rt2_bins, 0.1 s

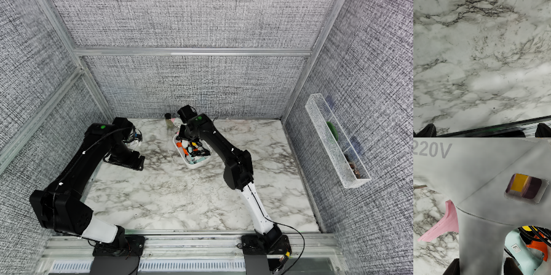R 469 44 158, 40 30 -86, -4 -94 -35, 34. L 273 263 206, 9 -1 -100, -26 -97 -1, 86. Camera -126 -52 881, 63 -1 -77, -1 -100 0

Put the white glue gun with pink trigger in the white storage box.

0 128 128 128 128 128 128 255 128 128 128 128 128 128 6
